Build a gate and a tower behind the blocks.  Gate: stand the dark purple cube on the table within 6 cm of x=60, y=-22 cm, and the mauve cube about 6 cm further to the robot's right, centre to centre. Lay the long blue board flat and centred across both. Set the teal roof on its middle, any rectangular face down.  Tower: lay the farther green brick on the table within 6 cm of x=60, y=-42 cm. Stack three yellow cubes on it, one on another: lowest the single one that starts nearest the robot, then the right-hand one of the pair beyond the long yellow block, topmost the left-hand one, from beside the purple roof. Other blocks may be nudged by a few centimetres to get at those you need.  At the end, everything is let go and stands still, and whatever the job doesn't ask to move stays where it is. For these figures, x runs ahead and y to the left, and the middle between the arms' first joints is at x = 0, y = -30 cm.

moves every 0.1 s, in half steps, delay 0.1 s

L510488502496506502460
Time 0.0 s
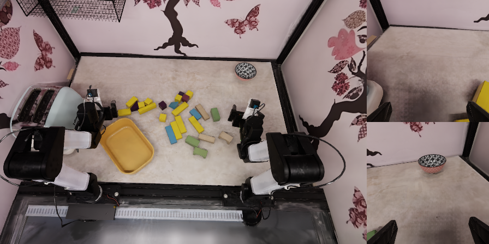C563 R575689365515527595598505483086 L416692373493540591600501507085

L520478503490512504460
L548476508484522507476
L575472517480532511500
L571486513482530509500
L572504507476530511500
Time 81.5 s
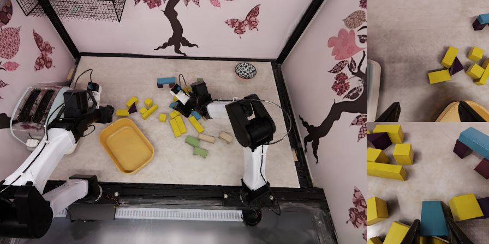C563 R497704378433563539552502586029 L424679356508571570599501488065

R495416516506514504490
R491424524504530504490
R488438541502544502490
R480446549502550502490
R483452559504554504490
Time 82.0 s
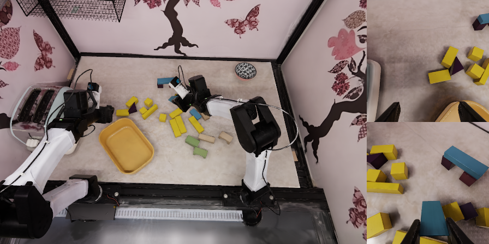C563 R495695382440562550564501577029 L424679356508571570599501488065

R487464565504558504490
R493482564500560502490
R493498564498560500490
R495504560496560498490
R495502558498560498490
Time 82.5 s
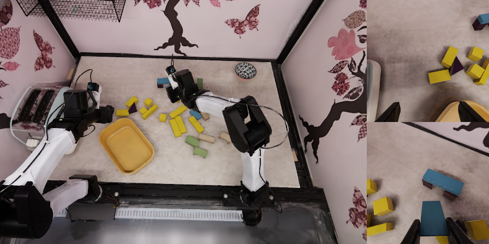C563 R490690394458560568585501552029 L424679356508571570599501488065

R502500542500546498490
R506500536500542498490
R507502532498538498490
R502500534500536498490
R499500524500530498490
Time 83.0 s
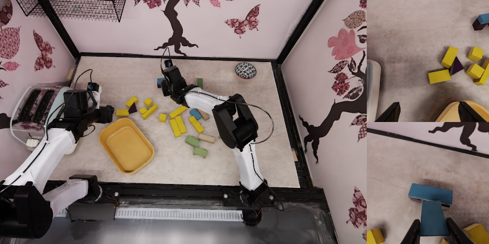C563 R489689402476560576596501529029 L424679356508571570599501488065

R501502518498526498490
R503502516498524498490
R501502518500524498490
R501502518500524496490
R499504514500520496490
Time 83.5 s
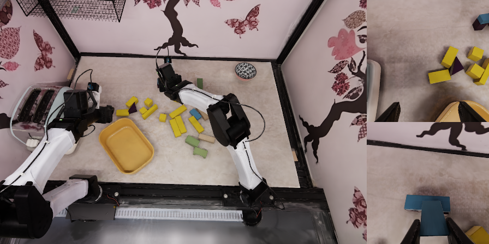C563 R488689405485561578598502517029 L424679356508571570599501488065

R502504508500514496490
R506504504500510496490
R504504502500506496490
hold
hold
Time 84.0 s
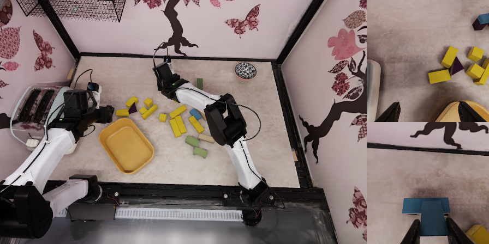C563 R488689406490561578599501511029 L424679356508571570599501488065

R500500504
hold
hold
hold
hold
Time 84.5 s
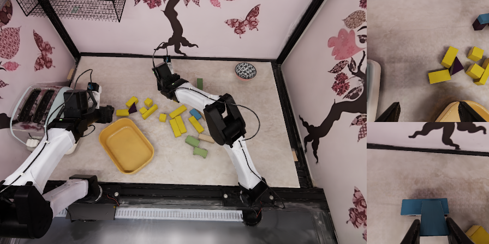C563 R488690406492561579599500510029 L424679356508571570599501488065

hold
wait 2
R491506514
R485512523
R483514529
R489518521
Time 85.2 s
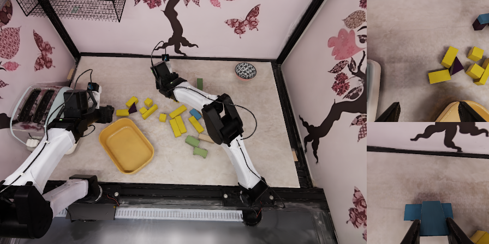C563 R486690409492560579599500510029 L424679356508571570599501488065

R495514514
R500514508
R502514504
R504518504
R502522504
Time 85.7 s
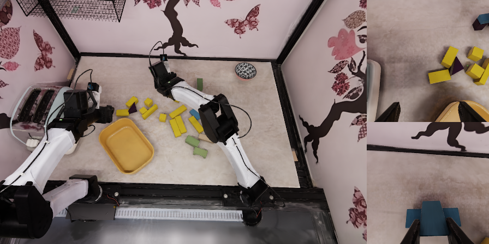C563 R484693411492561579599500510029 L424679356508571570599501488065

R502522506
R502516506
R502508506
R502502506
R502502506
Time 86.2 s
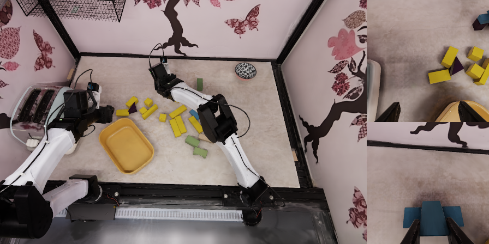C563 R484695411493562578599499510029 L424679356508571570599501488065

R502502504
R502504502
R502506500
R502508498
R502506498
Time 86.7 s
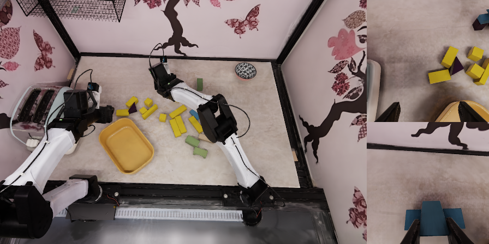C563 R484695411492561579600500510029 L424679356508571570599501488065

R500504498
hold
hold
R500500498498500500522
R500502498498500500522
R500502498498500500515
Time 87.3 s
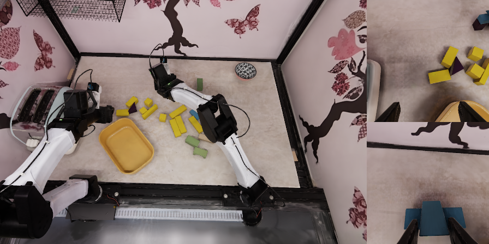C563 R484696411492561579599500510049 L424679356508571570599501488065

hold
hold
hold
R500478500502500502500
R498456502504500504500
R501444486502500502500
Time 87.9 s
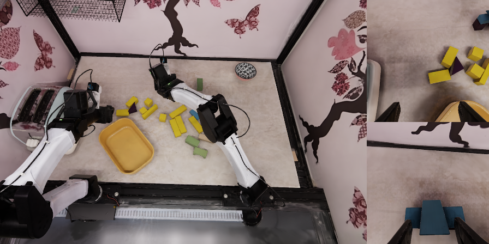C563 R484696411492561578599500511049 L424679356508571570599501488065

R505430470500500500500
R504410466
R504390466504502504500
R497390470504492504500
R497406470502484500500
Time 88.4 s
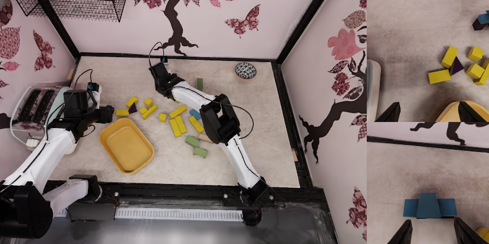C563 R485690407492564576599498512049 L424679356508571570599501488065

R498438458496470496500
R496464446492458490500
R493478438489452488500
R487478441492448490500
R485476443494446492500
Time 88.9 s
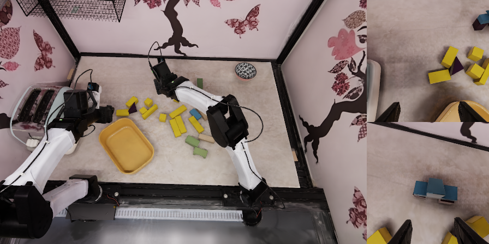C563 R484690397481572567594494533049 L424679356508571570599501488065

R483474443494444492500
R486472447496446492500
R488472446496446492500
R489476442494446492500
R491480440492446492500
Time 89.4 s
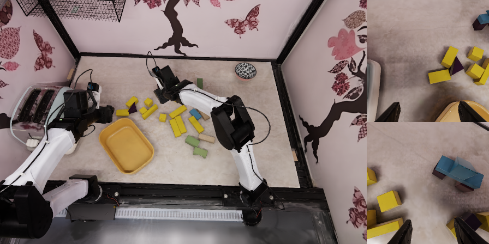C563 R483694386468579552579492561049 L424679356508571570599501488065

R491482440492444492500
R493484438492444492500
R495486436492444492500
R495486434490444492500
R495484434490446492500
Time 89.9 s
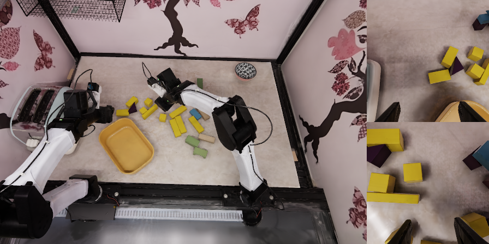C563 R482698377461585535558494581049 L424679356508571570599501488065

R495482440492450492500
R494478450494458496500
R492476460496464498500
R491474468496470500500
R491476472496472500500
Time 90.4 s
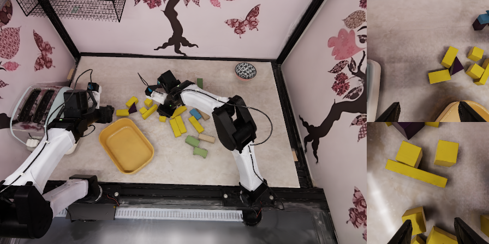C563 R482701368460590519537497593049 L424679356508571570599501488065

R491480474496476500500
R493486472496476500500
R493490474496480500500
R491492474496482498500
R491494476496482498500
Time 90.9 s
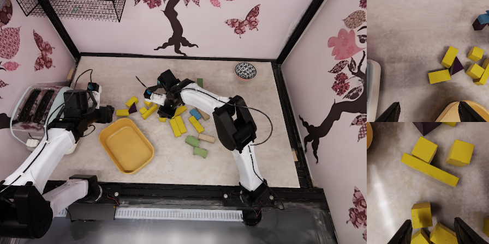C563 R483700365460591513526498597049 L424679356508571570599501488065

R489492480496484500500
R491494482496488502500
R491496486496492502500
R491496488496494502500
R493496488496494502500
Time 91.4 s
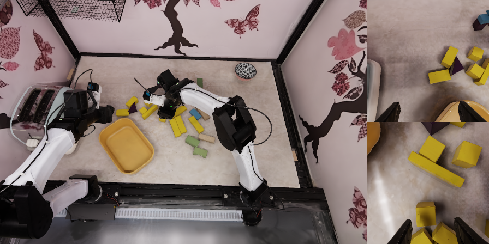C563 R482700364460591511522498597049 L424679356508571570599501488065

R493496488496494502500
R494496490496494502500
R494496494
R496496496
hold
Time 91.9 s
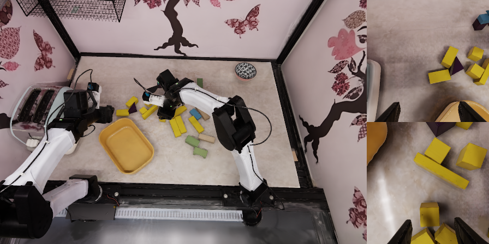C563 R481699362459591508519500598049 L424679356508571570599501488065

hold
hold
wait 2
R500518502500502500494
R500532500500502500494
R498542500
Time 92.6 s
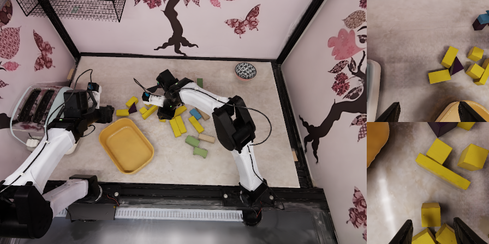C563 R481700362459591508519500598044 L424679356508571570599501488065

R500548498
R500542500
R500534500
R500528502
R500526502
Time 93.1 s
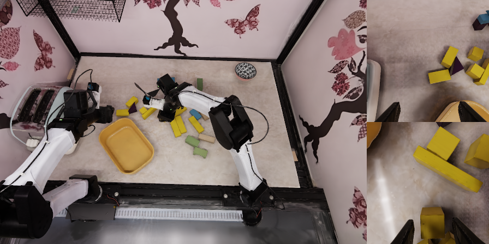C563 R481706362459591507519501598044 L424679356508571570599501488065

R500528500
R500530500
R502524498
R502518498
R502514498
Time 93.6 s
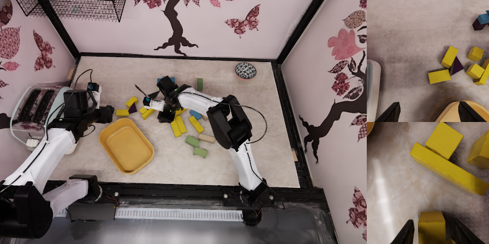C563 R481709362459591508519500598044 L424679356508571570599501488065

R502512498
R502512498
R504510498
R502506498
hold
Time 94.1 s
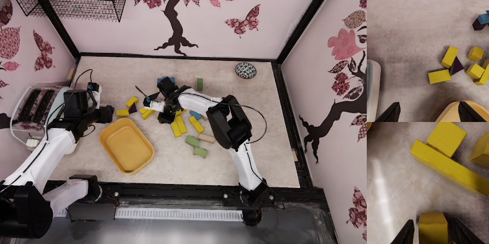C563 R481710362459591508519500598044 L424679356508571570599501488065

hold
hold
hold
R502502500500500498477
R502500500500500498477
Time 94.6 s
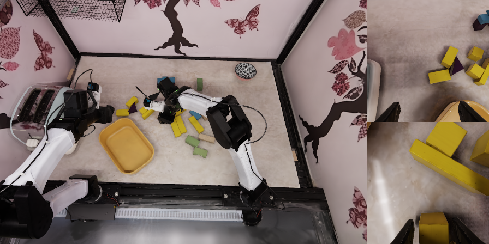C563 R481710362459591508520501598033 L424679356508571570599501488065

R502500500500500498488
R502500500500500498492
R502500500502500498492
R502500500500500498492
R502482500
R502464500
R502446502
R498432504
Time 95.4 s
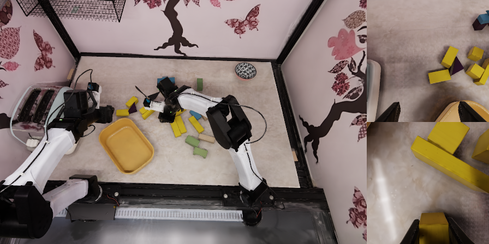C563 R481709361461592506520502598029 L424679356508571570599501488065

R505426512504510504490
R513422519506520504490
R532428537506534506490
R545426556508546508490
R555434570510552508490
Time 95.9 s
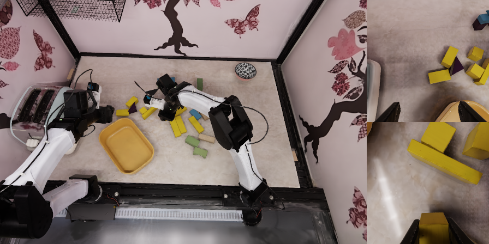C563 R484704363463593509530503595029 L424679356508571570599501488065

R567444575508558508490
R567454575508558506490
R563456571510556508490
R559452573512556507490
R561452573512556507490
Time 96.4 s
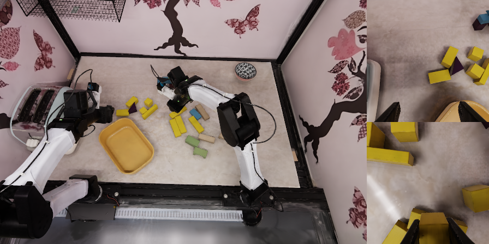C563 R497703375470593521561502579029 L424679356508571570599501488065

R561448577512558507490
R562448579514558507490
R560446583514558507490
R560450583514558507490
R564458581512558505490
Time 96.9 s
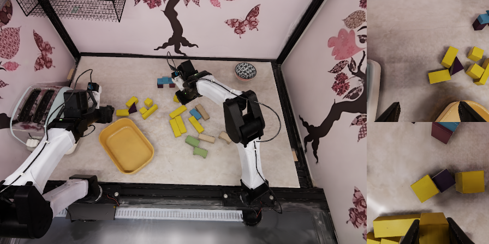C563 R507700385478593531582500557029 L424679356508571570599501488065

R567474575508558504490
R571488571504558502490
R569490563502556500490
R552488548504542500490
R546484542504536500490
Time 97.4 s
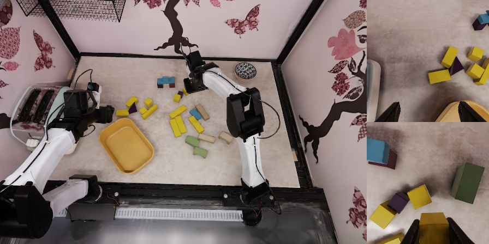C563 R519698399490591539597500524029 L424679356508571570599501488065

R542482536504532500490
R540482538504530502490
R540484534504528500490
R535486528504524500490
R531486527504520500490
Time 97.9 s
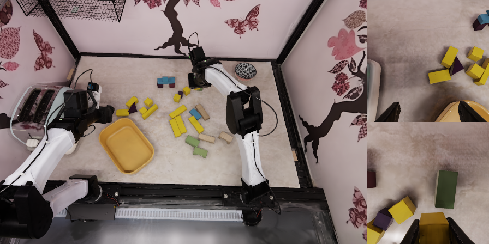C563 R524697403496591540600500509029 L424679356508571570599501488065

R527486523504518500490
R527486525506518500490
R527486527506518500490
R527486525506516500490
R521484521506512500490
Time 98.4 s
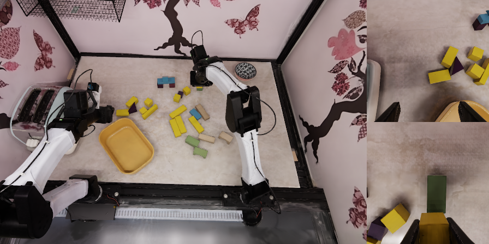C563 R527698406499592540600501501029 L424679356508571570599501488065

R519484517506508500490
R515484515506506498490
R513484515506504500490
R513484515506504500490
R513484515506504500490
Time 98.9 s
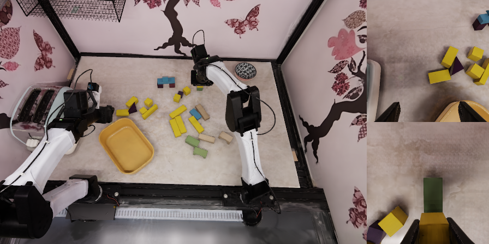C563 R528698406500592540600500499029 L424679356508571570599501488065

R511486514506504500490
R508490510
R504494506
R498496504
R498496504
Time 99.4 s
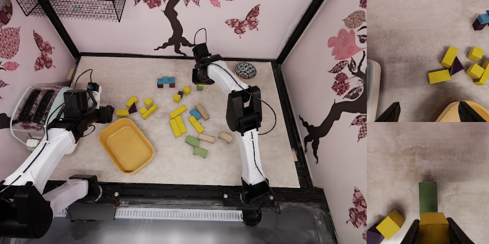C563 R529696408501591542600500497029 L424679356508571570599501488065

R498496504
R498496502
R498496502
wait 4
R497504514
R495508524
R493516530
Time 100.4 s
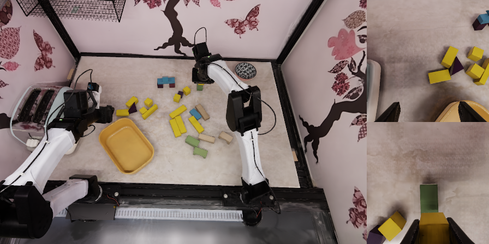C563 R528694411500589545600501497029 L424679356508571570599501488065

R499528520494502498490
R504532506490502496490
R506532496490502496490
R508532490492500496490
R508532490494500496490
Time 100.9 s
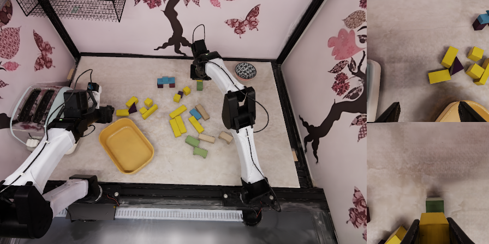C563 R527696415500589545600501497029 L424679356508571570599501488065

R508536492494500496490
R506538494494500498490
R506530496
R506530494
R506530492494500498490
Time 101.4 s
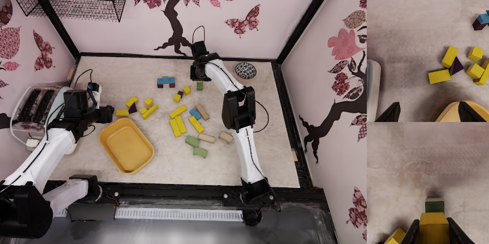C563 R527698415501589545600501497029 L424679356508571570599501488065

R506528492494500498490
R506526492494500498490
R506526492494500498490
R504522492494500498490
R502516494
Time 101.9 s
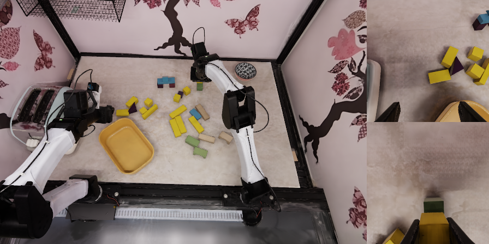C563 R528700414501590544600501496029 L424679356508571570599501488065

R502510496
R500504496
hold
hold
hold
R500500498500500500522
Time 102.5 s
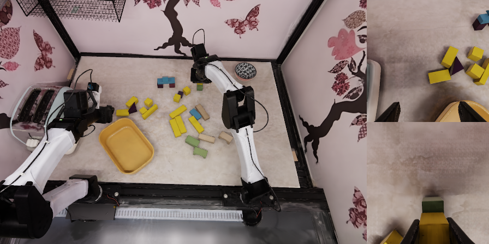C563 R528702414501590543600500496029 L424679356508571570599501488065

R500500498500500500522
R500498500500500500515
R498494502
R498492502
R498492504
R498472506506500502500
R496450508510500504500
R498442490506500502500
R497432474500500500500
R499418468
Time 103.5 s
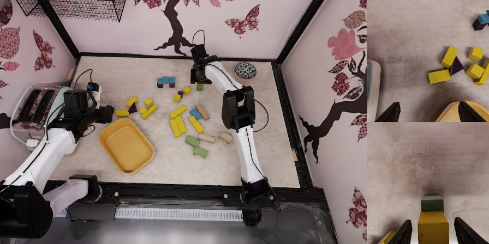C563 R528702413502591542600500496049 L424679356508571570599501488065

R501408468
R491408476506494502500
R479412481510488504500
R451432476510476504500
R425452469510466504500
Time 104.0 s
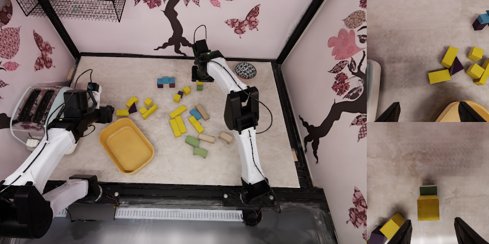C563 R528693409501591541600500498049 L424679356508571570599501488065

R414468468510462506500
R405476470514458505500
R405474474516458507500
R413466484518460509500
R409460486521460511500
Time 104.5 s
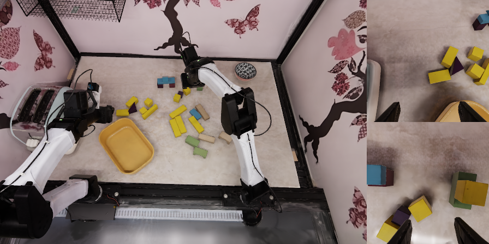C563 R512697401491591540598500520049 L424679356508571570599501488065

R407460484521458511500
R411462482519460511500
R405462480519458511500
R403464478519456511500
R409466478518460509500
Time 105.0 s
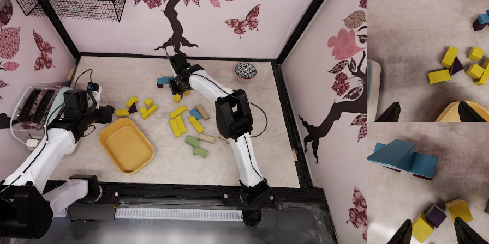C563 R499698397480589542592502539049 L424679356508571570599501488065

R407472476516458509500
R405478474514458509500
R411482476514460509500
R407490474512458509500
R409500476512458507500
